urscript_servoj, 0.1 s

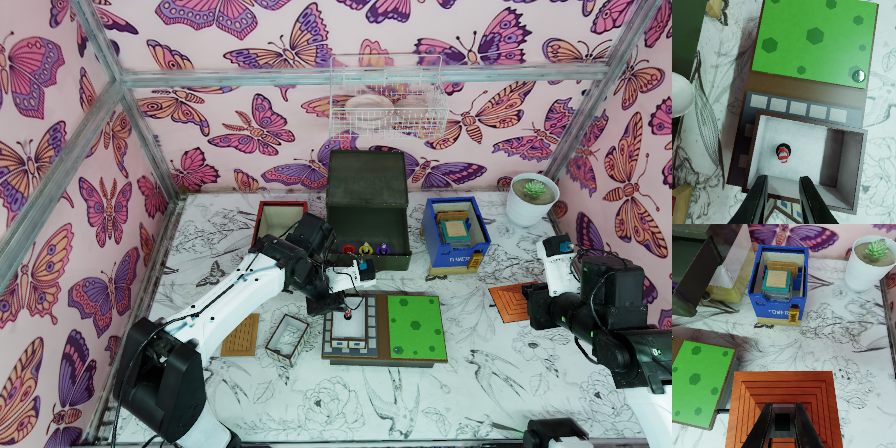R joints 3 44 58 -56 -3 -3, 234 -281 274, 74 10 -67, 14 -99 0, 16. L joints -31 91 74 -53 23 48, 273 64 169, 8 -50 -86, -99 -12 -2, 22. Camera -123 71 906, 64 0 -77, -1 -100 -1
servoj([0.0565, 0.7670, 1.0209, -0.9786, -0.0592, -0.0604]) # right
rq_move(211) # right
servoj([-0.5375, 1.5835, 1.2954, -0.9290, 0.3943, 0.8463]) # left
rq_move(195) # left

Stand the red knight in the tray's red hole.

rq_move(228) # right
servoj([-0.5307, 1.5992, 1.2831, -0.9172, 0.3928, 0.8474]) # left
rq_move(196) # left
